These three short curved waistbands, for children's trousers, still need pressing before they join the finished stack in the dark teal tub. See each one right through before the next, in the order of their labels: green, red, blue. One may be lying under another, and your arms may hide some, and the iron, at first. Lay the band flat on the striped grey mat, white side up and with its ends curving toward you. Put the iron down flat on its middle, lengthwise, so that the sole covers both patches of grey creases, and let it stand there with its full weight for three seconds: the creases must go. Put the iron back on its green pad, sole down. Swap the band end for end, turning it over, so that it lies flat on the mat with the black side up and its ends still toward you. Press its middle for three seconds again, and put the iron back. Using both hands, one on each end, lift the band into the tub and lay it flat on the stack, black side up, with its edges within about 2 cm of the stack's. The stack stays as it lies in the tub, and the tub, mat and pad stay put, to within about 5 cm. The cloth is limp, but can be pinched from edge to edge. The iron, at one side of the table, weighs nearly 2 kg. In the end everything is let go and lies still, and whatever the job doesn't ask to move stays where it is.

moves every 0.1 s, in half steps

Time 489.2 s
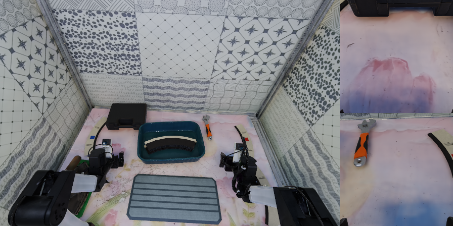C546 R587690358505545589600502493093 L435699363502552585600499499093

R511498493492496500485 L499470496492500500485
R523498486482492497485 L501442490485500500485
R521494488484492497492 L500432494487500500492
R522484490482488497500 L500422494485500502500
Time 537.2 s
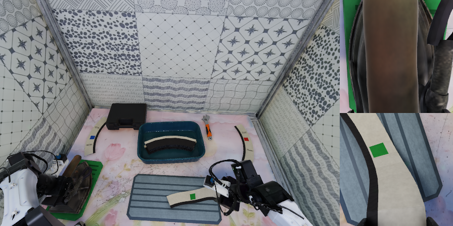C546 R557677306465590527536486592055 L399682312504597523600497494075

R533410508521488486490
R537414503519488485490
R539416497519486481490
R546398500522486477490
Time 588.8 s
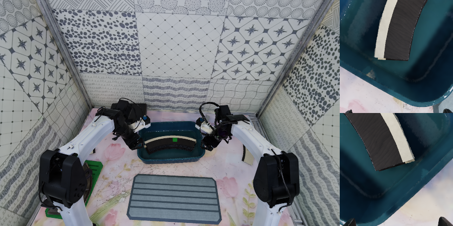C546 R554680368470593521566504575078 L470673364534592519558496419078

R571468495519556500500 L419468443496472507500
R571468495519556500500 L420470441496470507500
R573468496521558500500 L419476439494470506500
R578472493519560500500 L419478439494470506500
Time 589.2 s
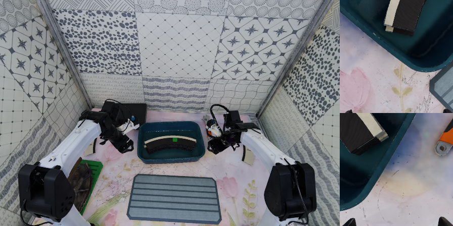C546 R566680364478593531585502552078 L457668356529593522570495429078

R581474490519560500500 L419480439494470506500
R581476490519560500500 L421484438494470506500
R581478490520558498500 L421484438494472506500
R578480491520558498500 L422486436494472506500
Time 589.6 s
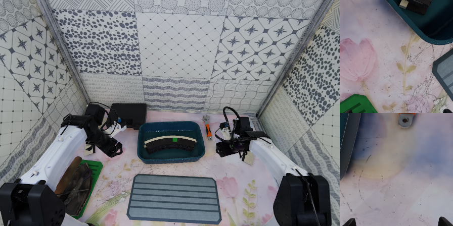C546 R576681360487592537595501530078 L447665350525594524578495438078

R576482492520560498500 L422488436492472506500
R578484491520558498500 L422488434492474506500
R579486489520558498500 L422488434492474506500
R586490485520556496500 L425490431492474506500
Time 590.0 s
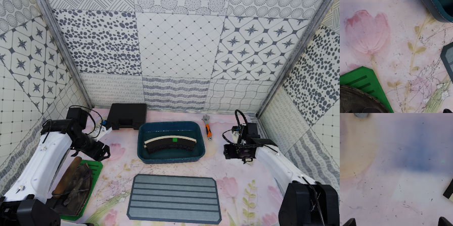C546 R587683356499591540600501500078 L434661341520594526587495452078

R589494484520556496500 L426492429492476506500
R589498484520556496500 L428496429492476506500
R586502485521558494500 L428498429492476506500
R582502486521558494500 L430500430490478505500
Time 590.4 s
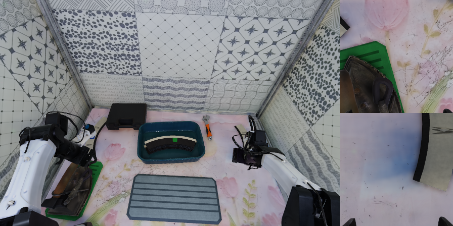C546 R599688351511591540596500473078 L422659333515595527594495466078

R582502486521558494500 L432502430490482505500
R562490496521542494500 L432504430490484505500
R542478507519528491500 L434508429492484506500
R523470513518514491500 L460508446492492504500
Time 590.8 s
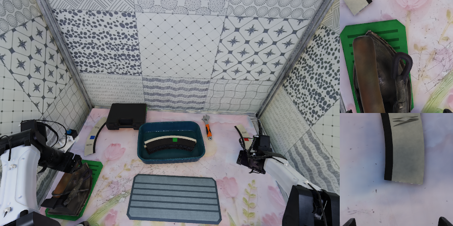C546 R606691348518590539590501456078 L411659326510596527597496477078

R517470514517508493500 L467508450492492504500
R515472511515506492500 L468508454495492503500
R513472511513506492500 L462510453495490503500
R510478507511504493500 L475508461495494503500
